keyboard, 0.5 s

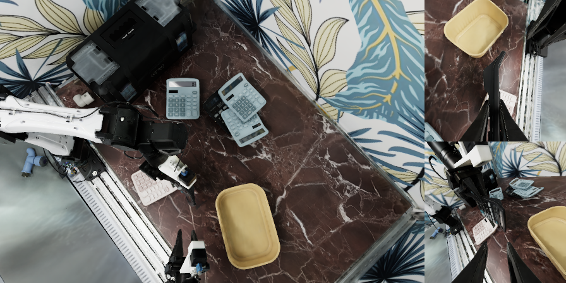R -66 739 -83, -7 36 93, 95 32 -5, 32. L -103 736 68, 30 83 -47, -62 -20 -76, 18. Camera 923, 0 97 22, 100 0 0

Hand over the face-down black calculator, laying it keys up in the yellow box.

L> d3 f7 w4 k17 e8 j6 x18
